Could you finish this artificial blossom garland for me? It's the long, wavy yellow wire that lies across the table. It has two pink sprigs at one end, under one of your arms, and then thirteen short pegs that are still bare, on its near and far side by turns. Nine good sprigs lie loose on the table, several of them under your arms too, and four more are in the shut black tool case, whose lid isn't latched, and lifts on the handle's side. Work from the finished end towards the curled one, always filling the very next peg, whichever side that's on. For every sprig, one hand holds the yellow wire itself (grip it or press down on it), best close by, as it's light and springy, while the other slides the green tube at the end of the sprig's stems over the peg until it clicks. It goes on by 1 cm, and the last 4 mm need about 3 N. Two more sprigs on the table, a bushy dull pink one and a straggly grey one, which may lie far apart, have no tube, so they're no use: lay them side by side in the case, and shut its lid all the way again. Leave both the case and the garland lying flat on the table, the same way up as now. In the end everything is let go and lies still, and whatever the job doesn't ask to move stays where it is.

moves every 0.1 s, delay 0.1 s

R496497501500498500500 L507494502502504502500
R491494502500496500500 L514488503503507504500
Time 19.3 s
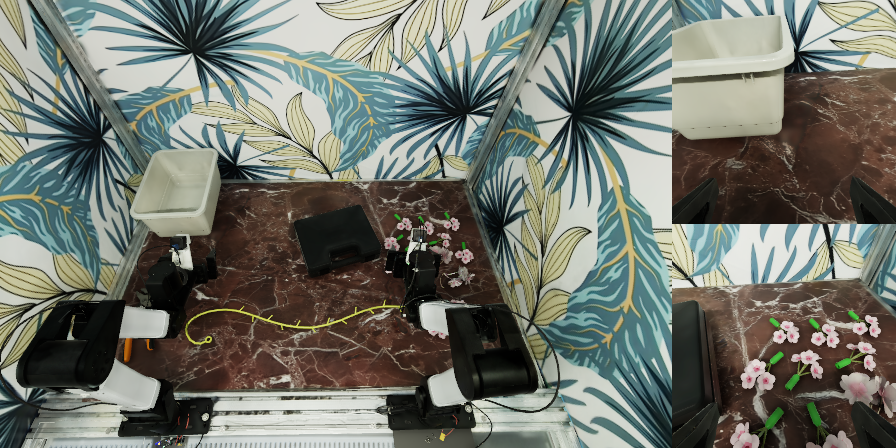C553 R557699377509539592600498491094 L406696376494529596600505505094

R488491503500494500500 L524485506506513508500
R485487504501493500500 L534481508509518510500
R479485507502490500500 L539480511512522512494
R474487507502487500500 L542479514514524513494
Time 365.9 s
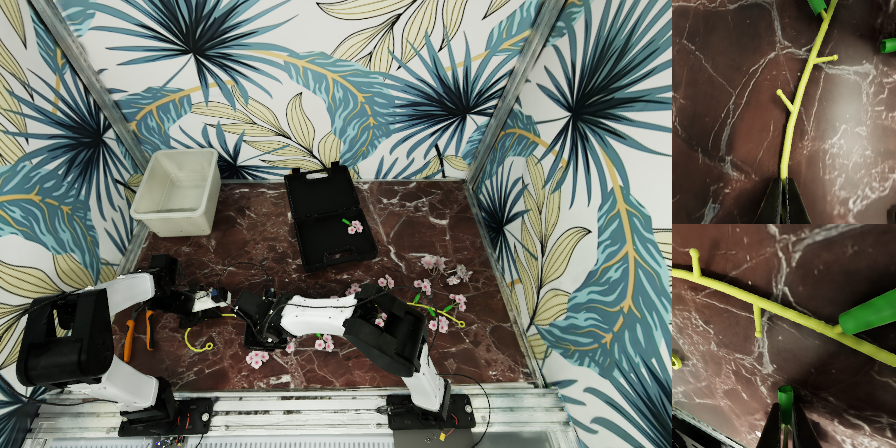C553 R453719314460591500591540505009 L428719335556582510513503401004

R488498516505501505500 L495508491496499504496
R492498511504500503500 L495508491496499504496
R496498505503500502500 L495508491496499504496
R498497503 L495508491496499504496
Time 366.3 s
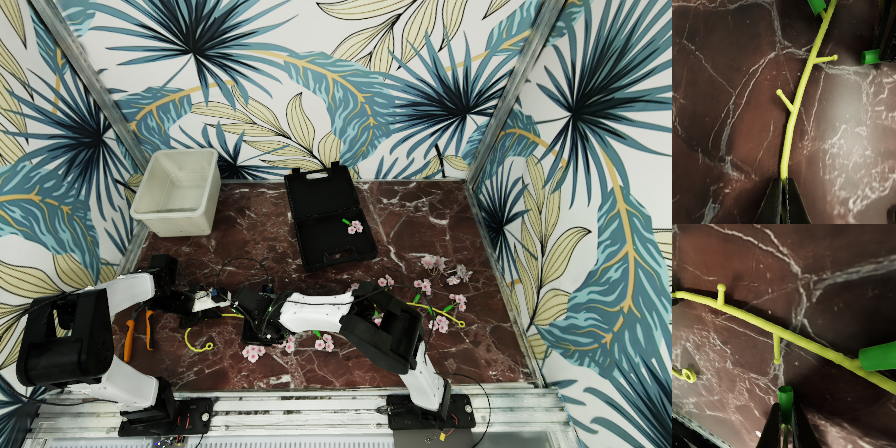C553 R450719317457590503590543506009 L428719335556582510513503401004

R499497501 L495508491496499504496
R499498500 L495508491496499504496
R499498500 L495508491496499504496
R499498499 L495508491496499504496
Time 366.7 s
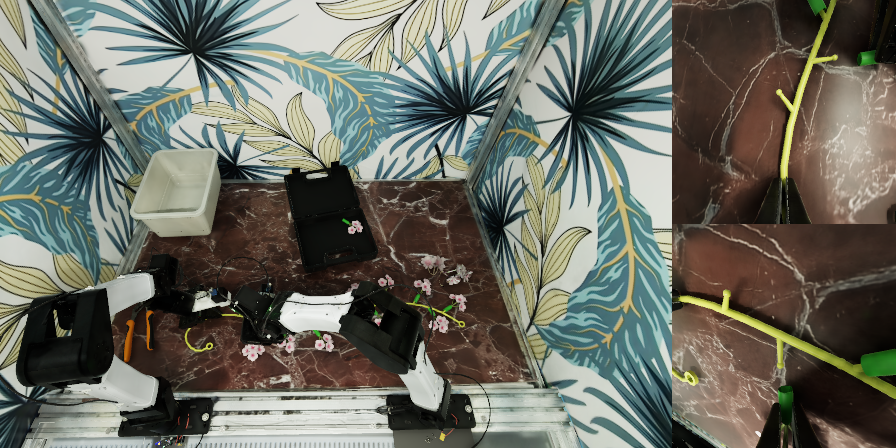C553 R450719318456590505590543506009 L428719335556582510513503401004

L495508491496499504496
R500498499 L495508491496499504496
L495508491496499504496
L495508491496499504496
L495508491496499504496
L495508491496499504496
L495508491496499504496
L495508491496499504496
L495508491496499504496
L495508491496499504496
R499498503 L495508491496499504496
R499497506 L495508491496499504496
R498497508 L495508491496499504496
R498496510 L495508491496499504496
R497496510 L495508491496499504496
R498499507 L495508491496499504496
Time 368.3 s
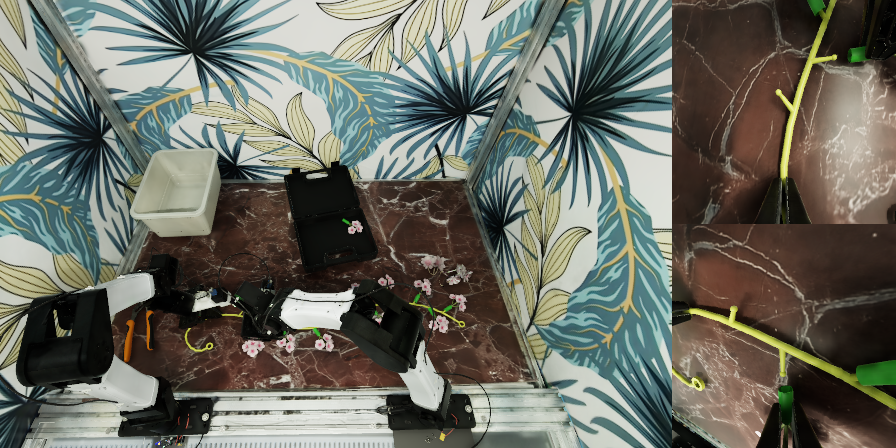C553 R449718321455589506589544505009 L428719335556582510513503401004

R499502503 L495508491496499504496
R500504500 L495508491496499504496
R500505499499498498500 L495508491496499504496
R500505499 L495508491496499504496
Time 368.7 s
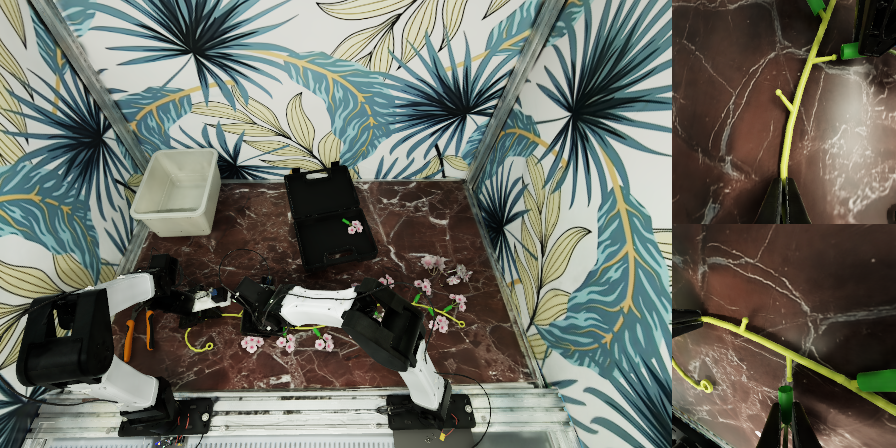C553 R449716322455589506589545506009 L428719335556582510513503401004

R500505499 L495508491496499504496
R500505499 L495508491496499504496
R501503499 L495508491496499504496
L495508491496499504496
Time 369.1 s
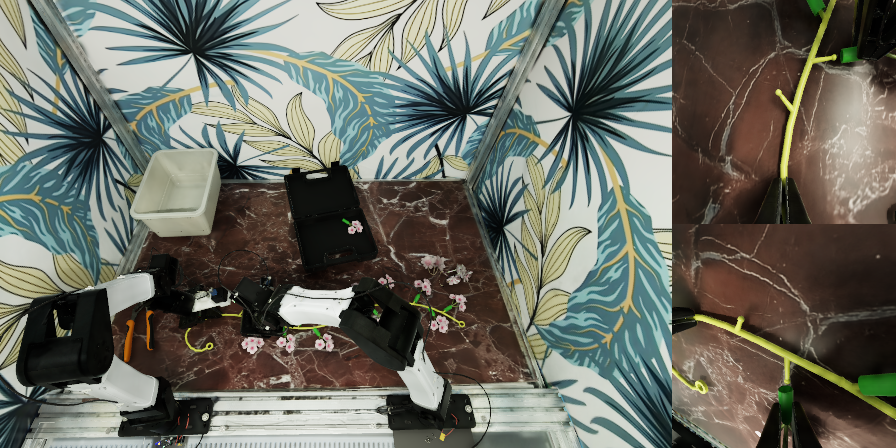C553 R449718322456590505590544507009 L428719335556582510513503401004

L495508491496499504496
L495508491496499504496
R499499504502501500500 L495508491496499504496
R499499507503502500500 L495508491496499504496
R499498510505503500500 L495508491496499504496
R500499511506503500500 L495508491496499504496
R500499510505502500500 L495508491496499504496
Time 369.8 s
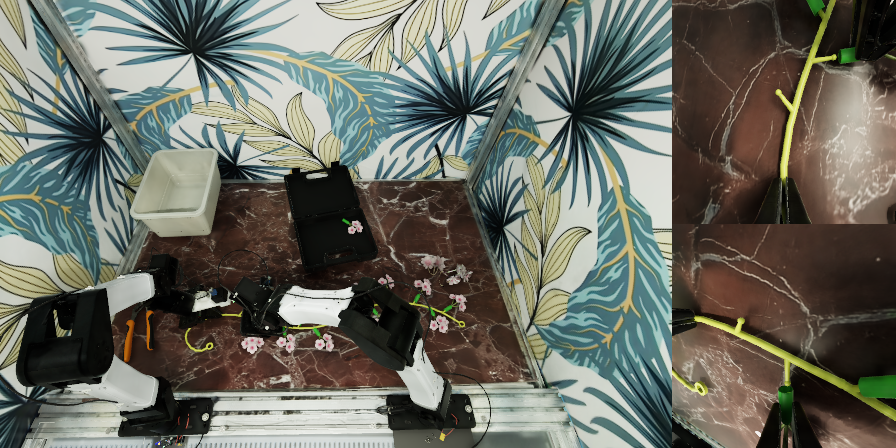C553 R449718323457590506590543507009 L428719335556582510513503401004

R499499508504502500500 L495508491496499504496
R499499506503502500500 L495508491496499504496
R499499505503501500500 L495508491496499504496
R499499505503501500500 L495508491496499504496
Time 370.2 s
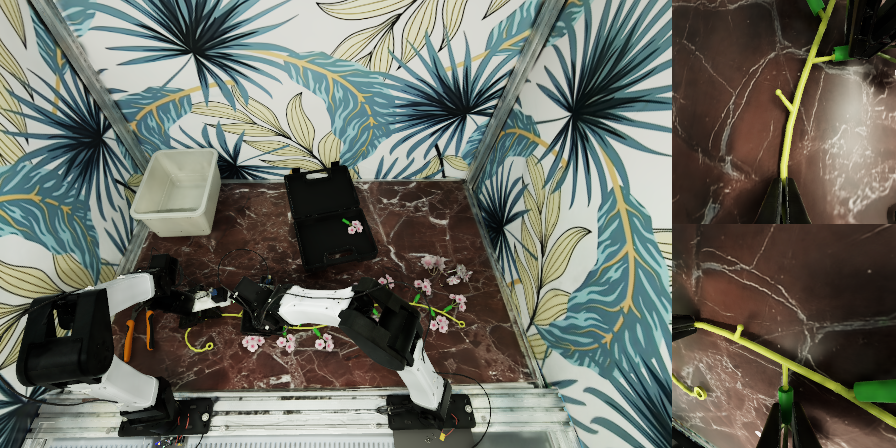C553 R449718324457590508590543507009 L428719335556582510513503401004

R499499505503501500500 L495508491496499504496
R499499505503501501500 L495508491496499504496
R499499505503501501500 L495508491496499504496
R499499504 L495508491496499504496
R499499504 L495508491496499504496
R499499504 L495508491496500504496
R499499503 L495508491496500504496
R499499502 L495508491496500505496
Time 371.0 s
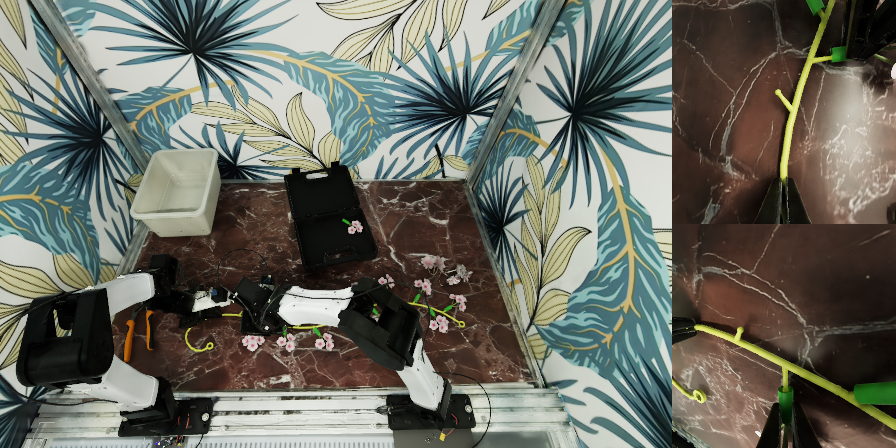C553 R449718324457590509590542507009 L428719335556582510513502401004

R499499502 L495508491496500505496
L495508491496500505496
L495508491496500505496
L495508491496500505496
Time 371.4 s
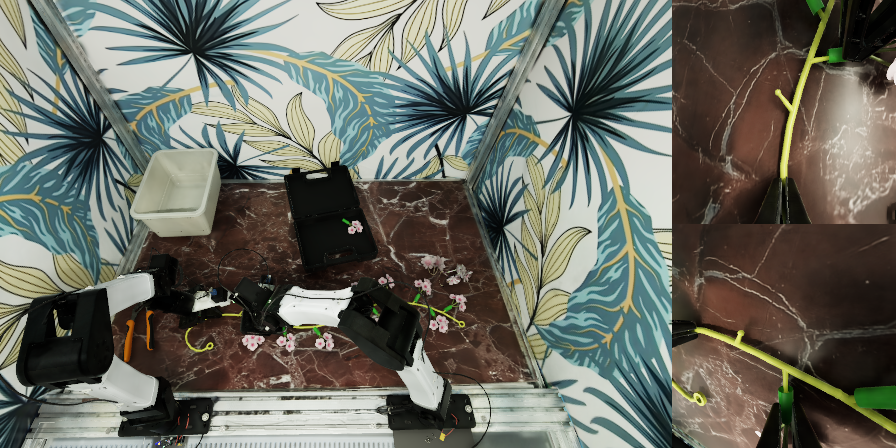C553 R449718325457589511590543507009 L428719335556582510513502401004

L495508491496500505496
L495508491496500505496
L495508491496500505496
L495508491496500505496
L495508491496500505496
L495508491496500505496
L495508491496500505496
L495508491496500505496
R499498505497500501500 L495508490496500505496
R497498511496499502500 L495508490496500505496
R497496521499501502500 L496509482493501504496
R496495527503503502500 L497510475490502504496
R497493529506505502500 L498510469488504504496
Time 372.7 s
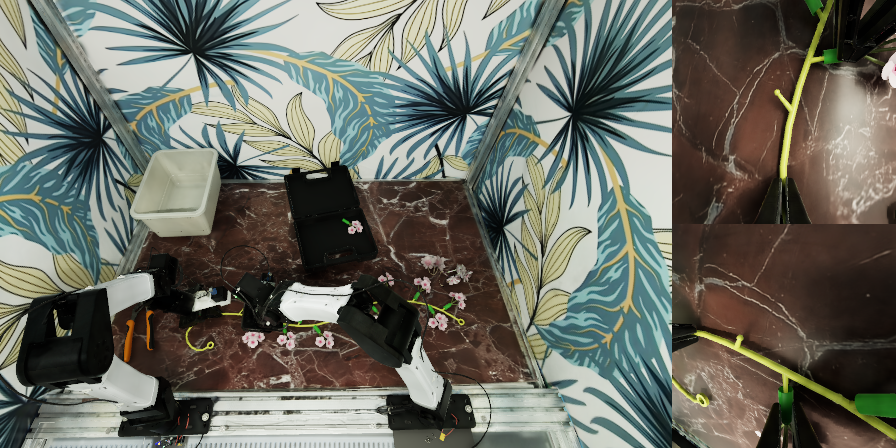C553 R449718326455589507589544507009 L427719336556582511515503401004

R497493528506505502500 L499510468487504504496
R497491532507506502500 L499511464486505504496
R497490536509507502500 L499511461485505503496
R497490537509507502500 L500511459484505503496
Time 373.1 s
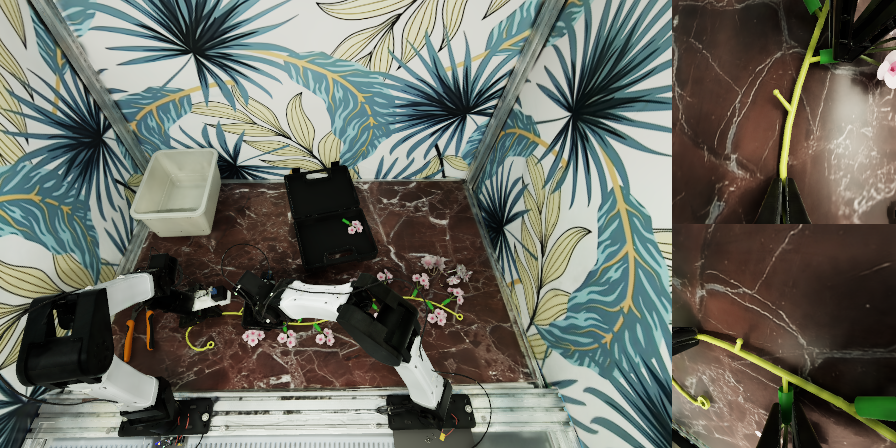C553 R449718328455589508589545507009 L427719336556582511515503401004

R497489537510508502500 L500511456483506503496
R497488540511508502500 L500511454482506503496
R497487542512509503500 L501511451481506503496
R497487545513510503500 L501512449480507503496
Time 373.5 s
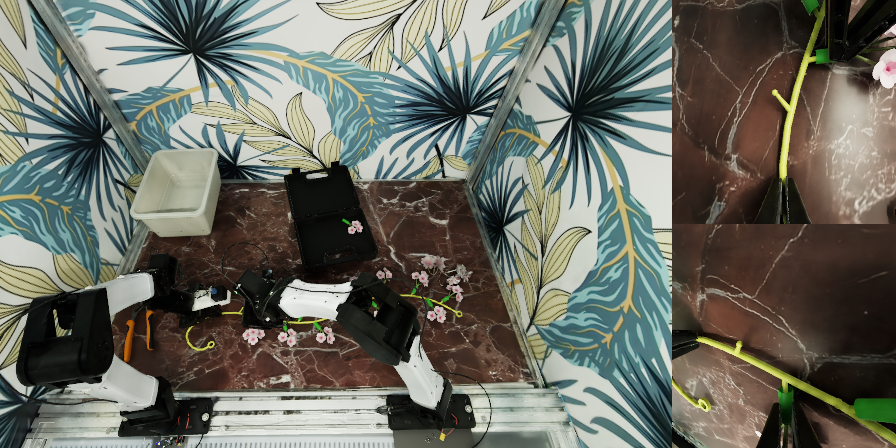C553 R449718328455589507589544507009 L427719336557582511515503401004

R497487545513510503500 L501512449480507503496
R497487545513510503500 L501512449480507503496
R497487545513510503500 L501512449480507503496
R497487545513510503500 L501511449480507503496
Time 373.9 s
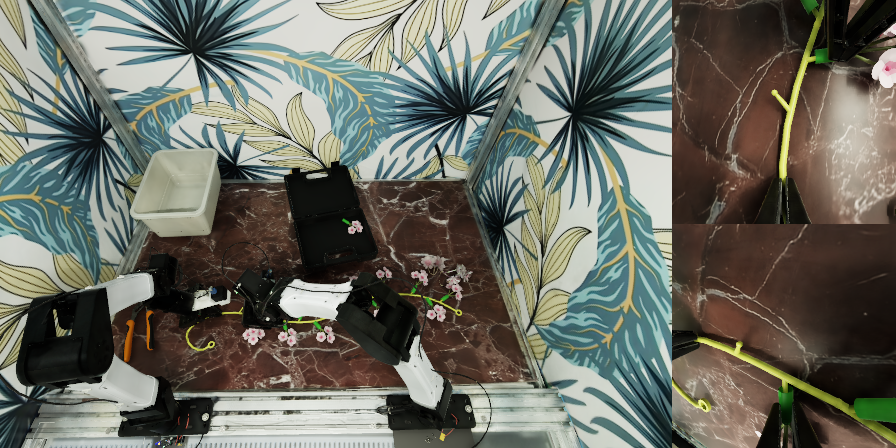C553 R449718328455589508589544507009 L427719336557582511515503401004

R497487545513510503500 L501511449480507503496
R497487545513510503500 L501512449480507503496
R496487545513510503500 L501512449480507503496
R497487544513510503500 L501512449480507503496
R497487544513510503500 L501512449480507503496
R497487544513510503500 L501512448480507503496
R497487544513510503500 L501512449480507503496
R497490531509507502500 L500511457483506504496
R497493517505505502500 L498510466487504504496
R498496503501502501500 L497509476491503504496
R498499489497499499500 L495508485494501505496
R499500485496499499500 L495508488495501505496
R499500486496499499512 L495508487495501505496
R500500489496499499512 L495508487495501505496
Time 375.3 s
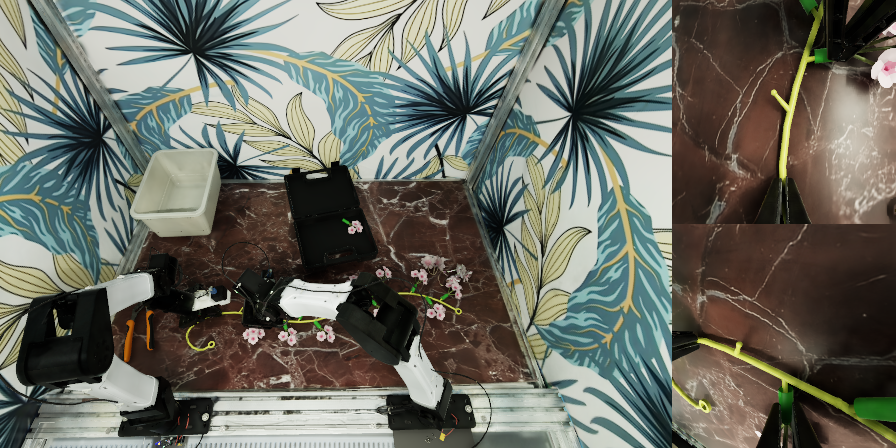C553 R449718328455589508589544507012 L427719336557582511515503401004

R500500489496499499508 L496508487495501505496
R502501488496499498500 L496508487495501505496
R502501488496499498500 L496508487495501505496
R502501488496499498500 L495508487495501505496
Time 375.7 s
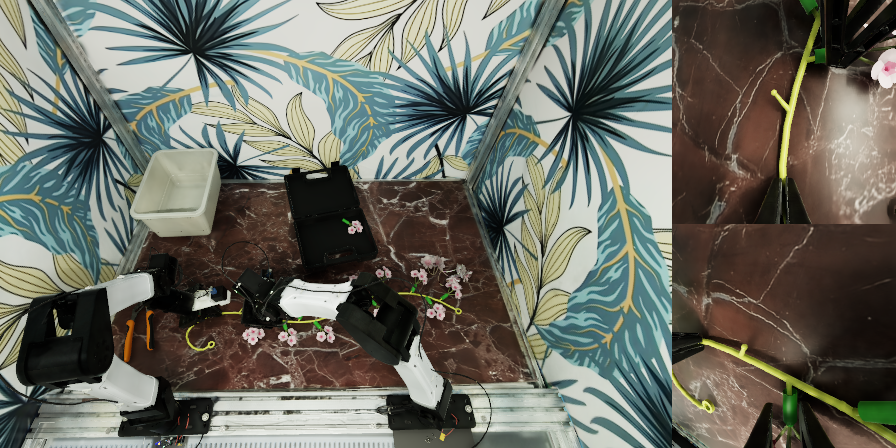C553 R448718329454589508589545507020 L427719336557582511514503401004

R507491488496499498500 L495508487495501505496
R512481488496499498500 L496508487495501505496
R515466494497499498500 L496508487495501505496
R516455498498498498500 L496508487495501505496
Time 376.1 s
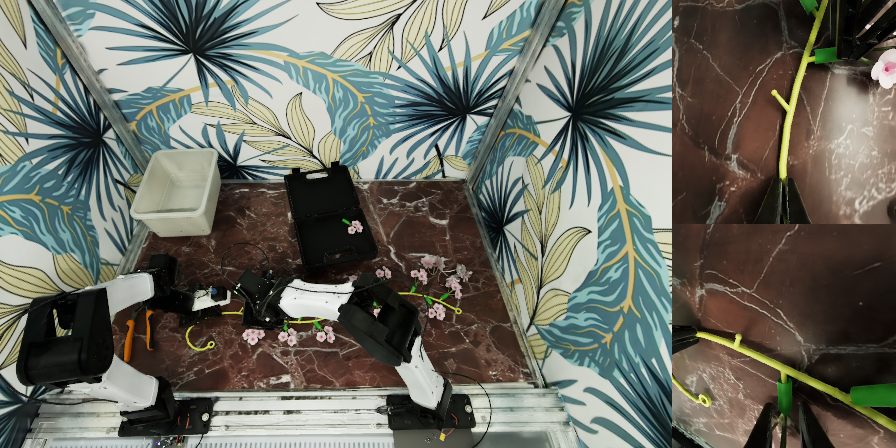C553 R450715327456590506590543506020 L427719336557582511514504401004

R513460501 L495508487495501505496
R518469511500495495500 L495508487495501504496
R526479521501492491500 L495508487495501502496
R531484526501491489500 L495508487495501501496
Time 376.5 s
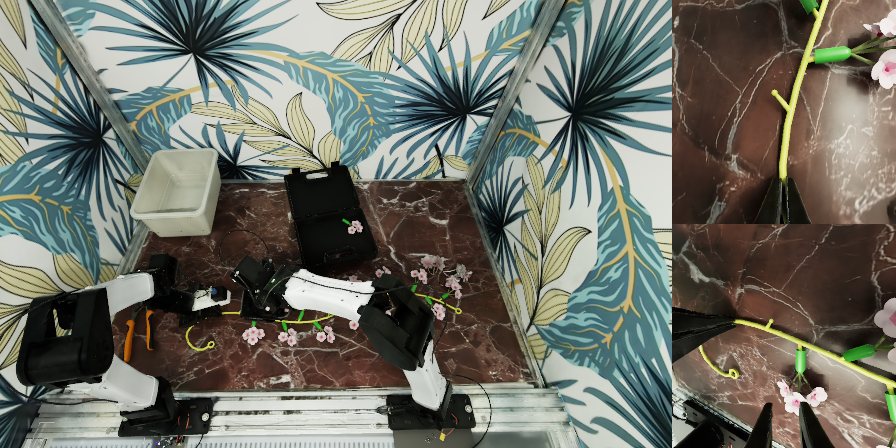C553 R453702330457590507590542509020 L427719336557582511514504401004

R533491529502489488500 L495508487495501499496
R534502528502487486500 L496508488496501498496
R535511527502486484500 L496508488496502498496
R535516529502485483500 L496508488497502498496
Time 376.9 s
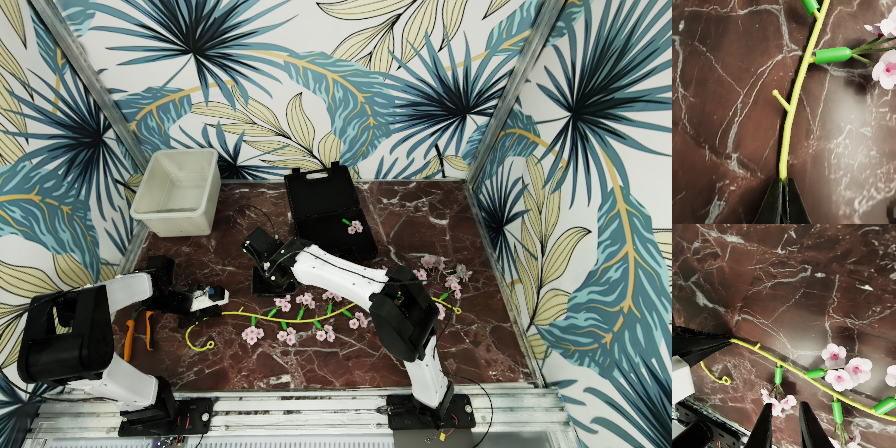C553 R459696341461592509591537517020 L427719336560579511515503401004

R536517530502486483500 L496509488497502498496
R536514531503486484500 L496509488497502498496
R535512532504486484500 L496509488496502499496
R534512532504486485500 L496509488496502501496
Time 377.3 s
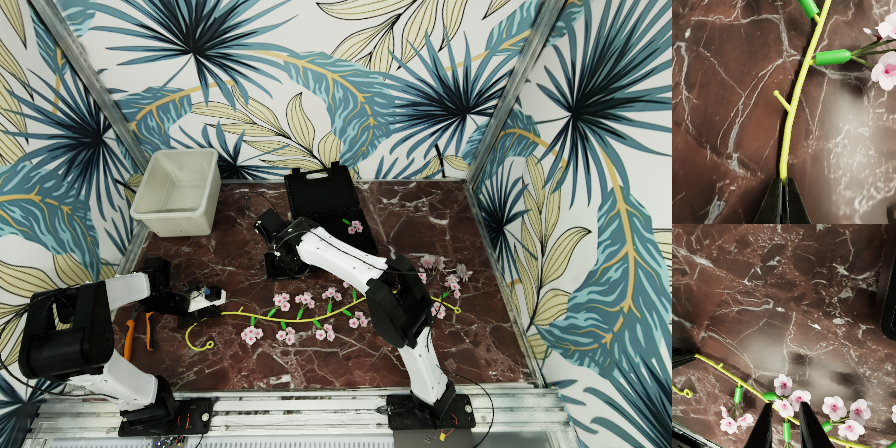C553 R469697354472595512593523530020 L427719336565575512515503401004

R534513532504486485500 L496509489496502503496
R535514532504486485500 L496509488495502504496
R535513533504487485500 L496509488495501504496
R533512533504487486500 L496509489495501504496
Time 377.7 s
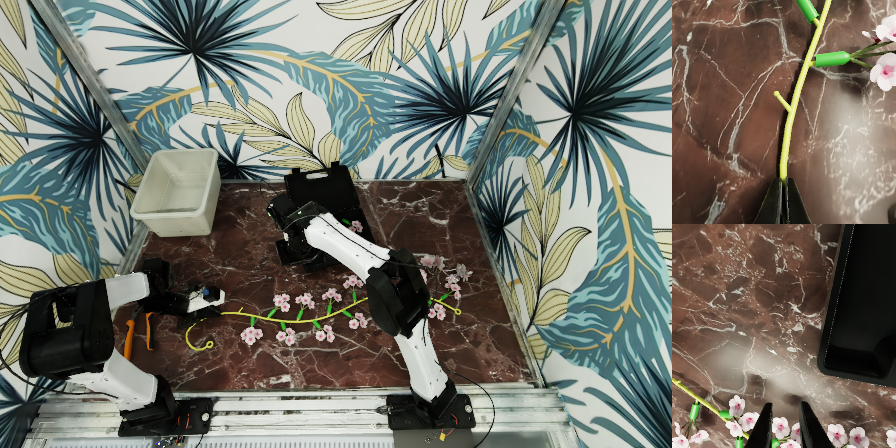C553 R478697366480597517591511541020 L427719336566574512514504401004

R533512534505487486500 L496509489495501504496
R533513533505487487500 L496509489495501504496
R533513534505488487500 L496509489495501504496
R532513535505488488500 L496509489495501504496
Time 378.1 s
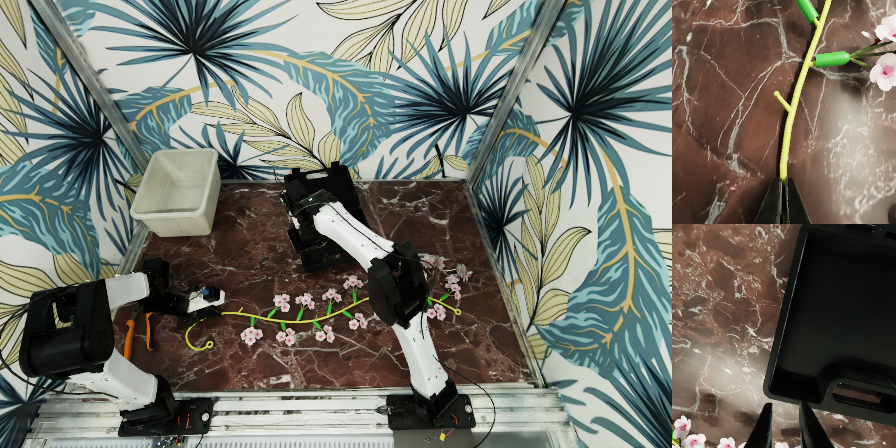C553 R487697378487596524587499550020 L427719336566574512514504401004

R531512537506488488500 L496509489495501504496
R530512536506488489500 L496509489495501504496
R529512538507488490500 L496509489495501504496
R528511540508488490500 L496509489495501504496
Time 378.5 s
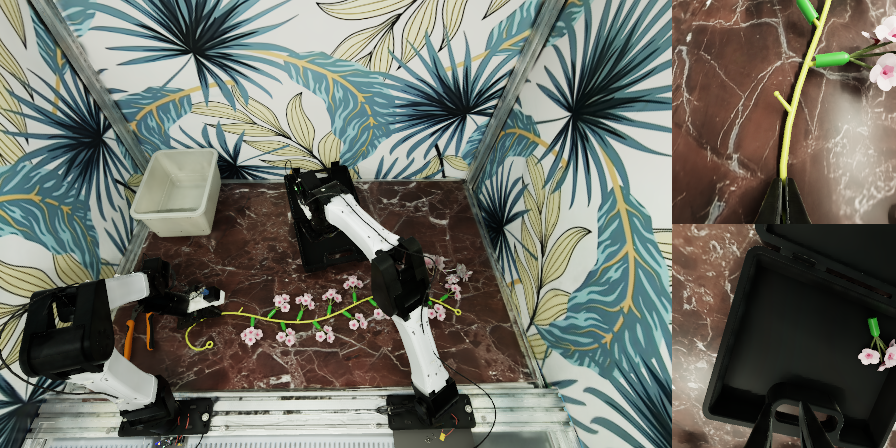C553 R496698390493595531581487557020 L427719336566574512514504401004

R527511541508489491500 L496509489495501504496
R526513542508489491500 L496509489495501504496
R524514539506489492500 L496509489495501504496
R521515535505490493500 L496509489495501504496
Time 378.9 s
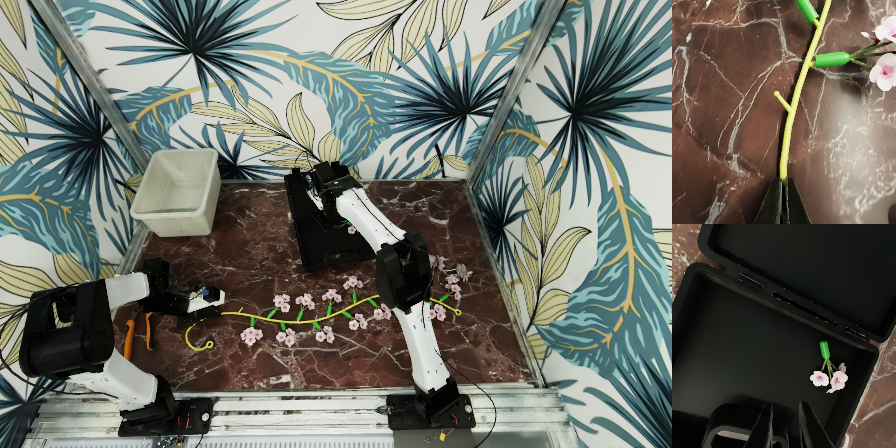C553 R504698402496592540575476562020 L427719336566574512514504401004

R518515529504491494500 L496509489495501504496
R514517522501493494500 L496509489495501504496
R510518518500494495500 L496509489495501504496
R508519515499495496500 L496509489495500504496
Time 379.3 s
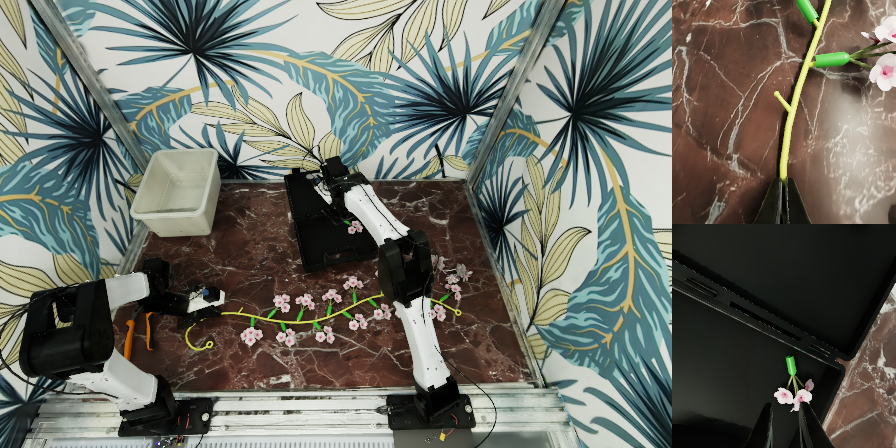C553 R509699410498590544570470565020 L427719336566574512514504401004

R508521510497496496500 L496509489495500504496
R507520509497496496500 L496509489495500504496
R508519509497497496500 L496509489495500504496
R509520506496498496500 L496509489495500504496
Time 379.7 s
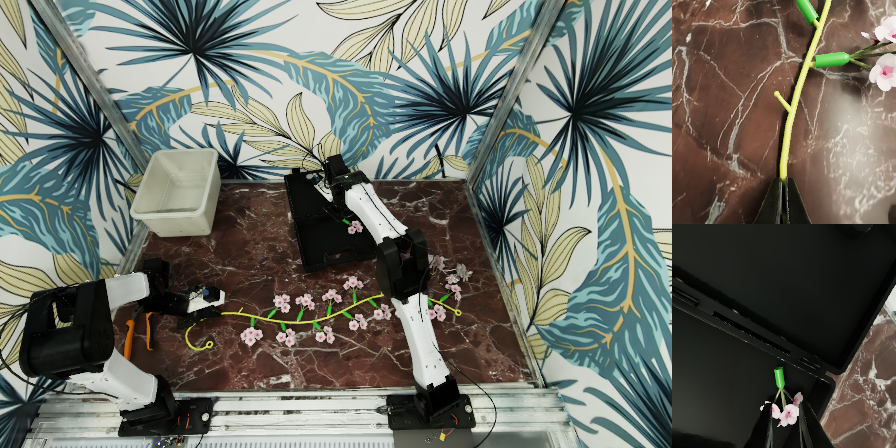C553 R510701414498589545566468567020 L427719336566574512514504401004

R510520505495498496500 L496509489495500504496
R509520502495498497500 L496509489495500504496
R507519500495499497500 L496509489495500504496
R506518497495499498500 L496509489495500504496
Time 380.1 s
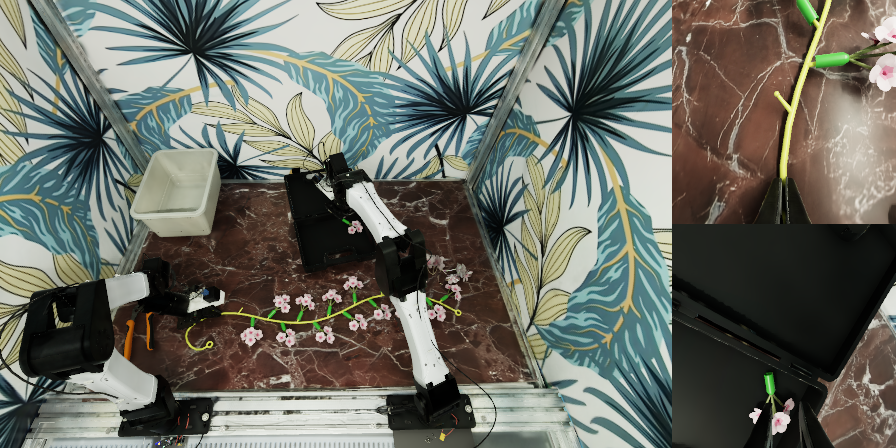C553 R512701416499589545565466568020 L427719336566574512514504401004

R504518497495499498500 L496509489495500504496
R504517498495500498500 L496509489495500504496
R503518497495500498500 L496509489495500504496
R503516497496500499500 L496509489495500504496
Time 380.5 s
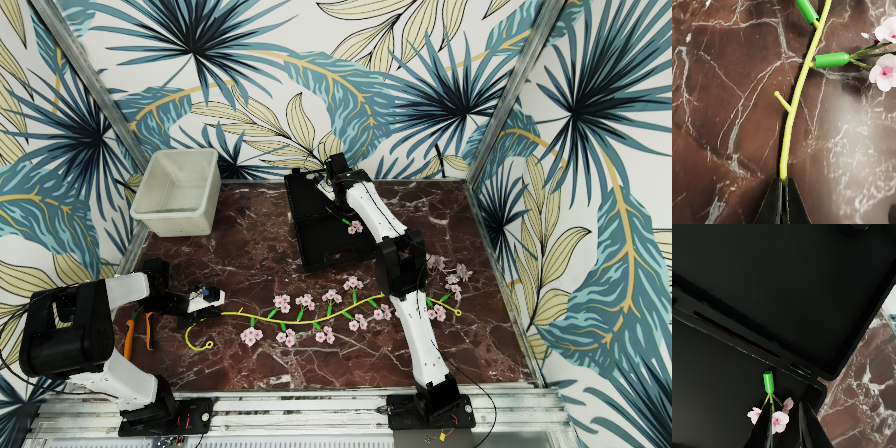C553 R512702416500590544565467569020 L427719336566574512514504401004

R504511497497500499500 L496509489495500504496
R503505498 L496509489495500504496
R501503499 L496509489495500504496
R499502498 L496509489495500504496
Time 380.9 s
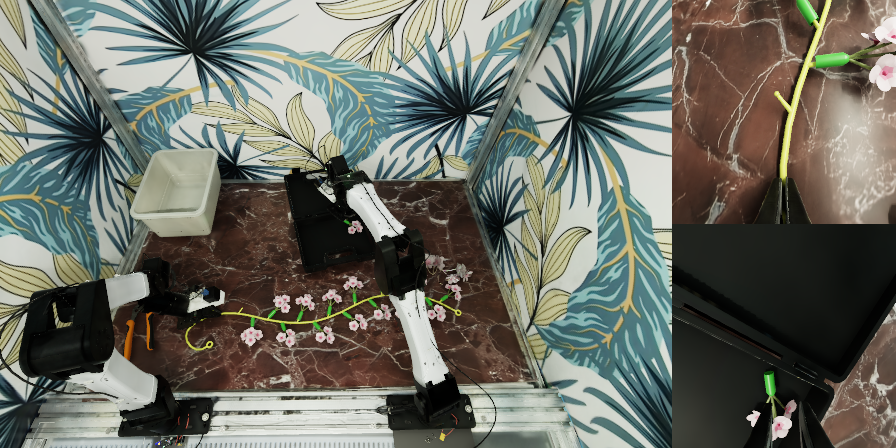C553 R513705416501591542564468569020 L427719336566574512514504401004

R499502498 L496509489495500504496
R499502499 L496509489495500504496
L496509489495500504496
L496509489495500504496
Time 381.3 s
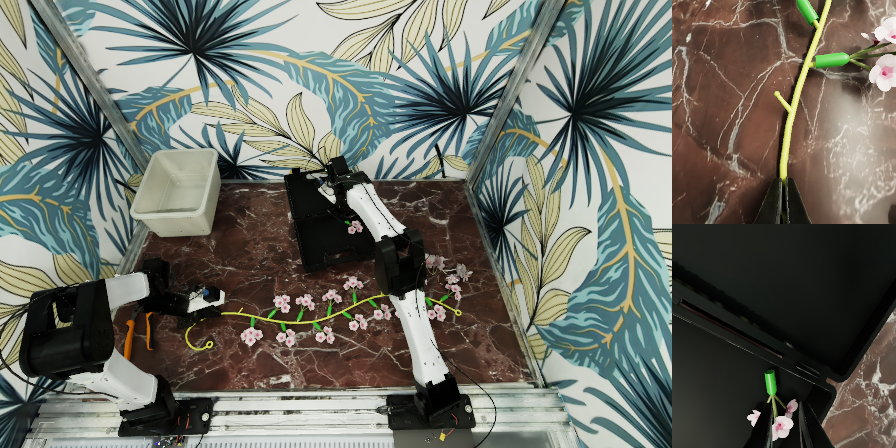C553 R513706415501591541564468570020 L427719336566574512514504401004

L496509489495500504496
R500505498498499499506 L496509489495500504496
R501510496495499499506 L496509489495500504496
R501516496495499499504 L496509489495500504496
R500518498496499499500 L496509489495500504496
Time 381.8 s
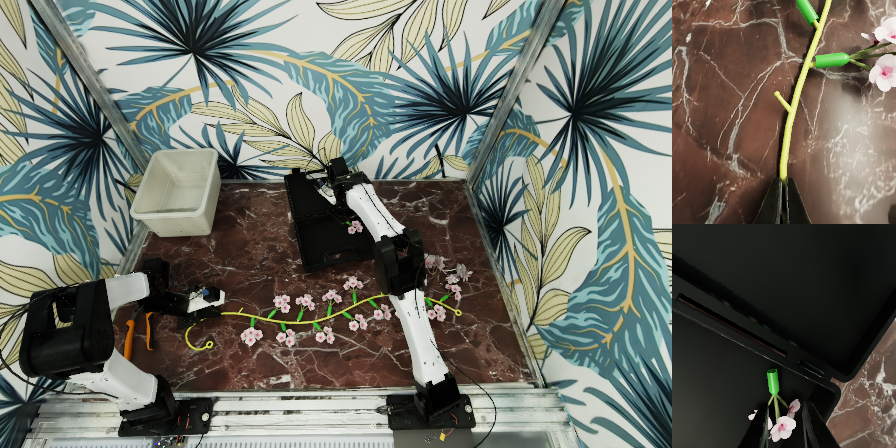C553 R513709414502592538563469571025 L427719336566574512514504401004

R499511498 L496509489495500504496
R499511499 L496509489495500504496
R499512500 L496509489495500504496
R498511502 L496509489495500504496
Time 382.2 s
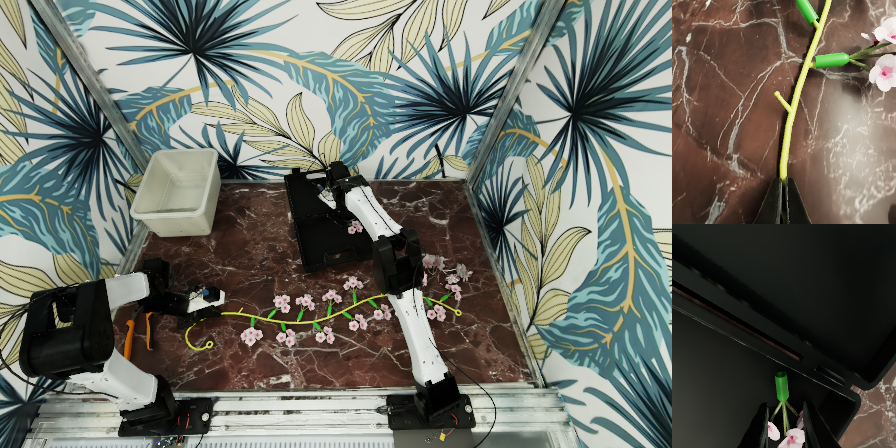C553 R514713413503593535563470572026 L427719336566574512514504401004

R497504504503499501500 L496509489495500504496
R497503505503499502500 L496509489495500504496
R498503505503499502500 L496509489495500504496
R497500506503500502500 L496509489495500504496
